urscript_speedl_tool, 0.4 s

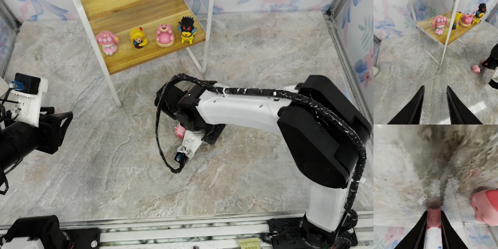R 56 681 329, 22 92 32, -81 -1 58, 22. L -279 506 278, 24 57 79, 96 0 -29, 45. Camera 701, 0 89 45, 100 0 0

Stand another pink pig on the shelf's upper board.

speedl(in_tool([-0.018, -0.007, -0.068, 0.04, 0.00, -0.01]), a=5) # right
rq_move(204) # right
speedl(in_tool([0.000, 0.000, 0.000, 0.00, 0.00, 0.00]), a=5) # left
rq_move(129) # left
